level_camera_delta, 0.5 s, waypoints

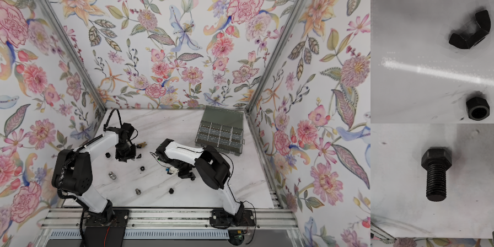R 46 805 336, 60 80 -2, 3 1 100, 56. L -314 820 414, 0 100 -2, 98 1 22, 40. Camera 899, 0 77 64, 100 0 0

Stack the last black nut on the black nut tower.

R503498499499500499501 L564517479502482499501
